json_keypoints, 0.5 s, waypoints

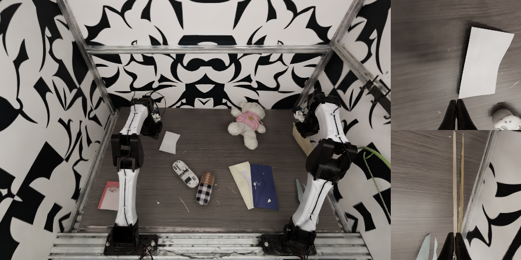R 435 -469 158, 8 -24 -97, 19 -95 25, 1. L 489 261 67, 0 -17 -99, -11 -98 17, 0. Camera -123 66 904, 62 -1 -78, 0 -100 1
{"right": {"points": [425.7, -441.0, 273.9, 433.2, -459.5, 155.1, 437.1, -479.2, 160.2]}, "left": {"points": [489.2, 281.3, 185.1, 488.1, 250.9, 68.6, 490.2, 270.5, 65.1]}}

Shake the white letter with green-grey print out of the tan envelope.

{"right": {"points": [413.2, -381.8, 211.9, 424.3, -435.0, 104.4, 427.8, -451.7, 114.9]}, "left": {"points": [489.7, 281.3, 185.8, 488.7, 250.9, 69.3, 490.8, 270.5, 65.9]}}
